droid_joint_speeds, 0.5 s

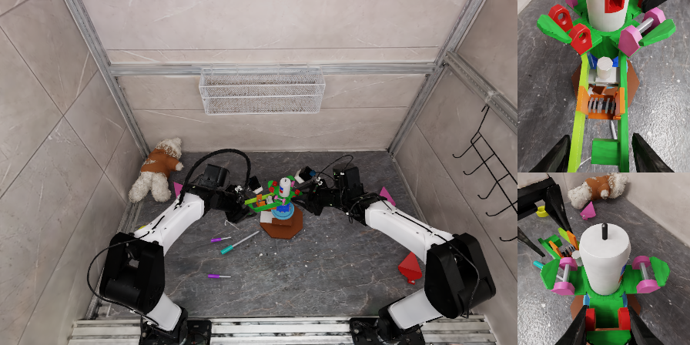R joints 22 89 58 -7 -34 -23, 364 -65 193, 42 76 -50, 88 -48 0, 34. L joints -19 91 66 -31 33 40, 343 93 161, 26 -66 -70, -93 -36 -1, 57. Camera -122 67 897, 64 -1 -77, -1 -100 0

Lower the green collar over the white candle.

[0.00, 0.00, 0.00, 0.00, 0.00, 0.00, 0.74, 0.21, -0.16, -0.05, -0.24, 0.16, 0.25, 0.38]
